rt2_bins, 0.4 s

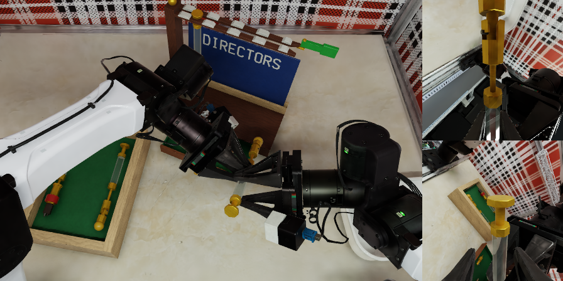R 189 -72 229, 12 96 -26, 58 14 80, 42. L 222 -74 217, -47 -78 -42, 26 -58 78, 14. Camera -6 0 755, 47 -4 -88, -2 -100 3

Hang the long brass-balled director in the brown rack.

0 128 129 128 128 128 128 131 128 128 128 128 128 128 255
